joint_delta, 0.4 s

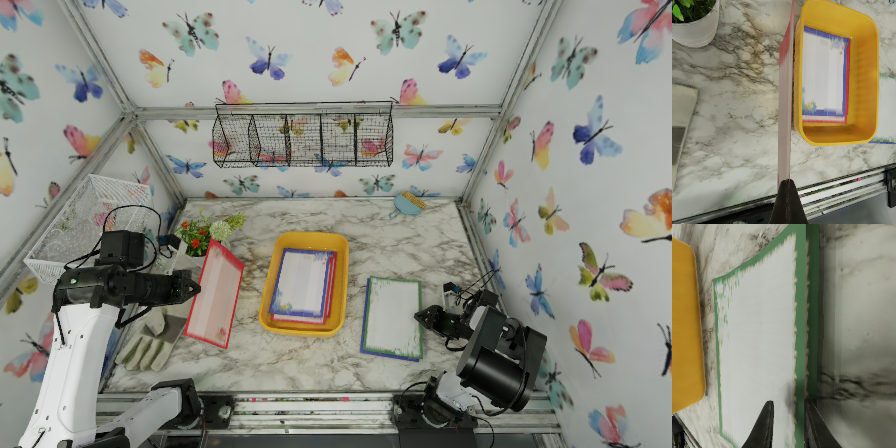R joints -33 85 28 -28 -45 -14, 232 -311 32, 46 56 -69, -12 -73 -67, 24. L joints 6 61 74 -79 23 0, 209 263 270, 42 -33 -85, -6 -94 34, 1. Camera -120 -65 901, 63 0 -77, -1 -100 -1

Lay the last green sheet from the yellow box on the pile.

R459489553397508440501 L500500500500500500499
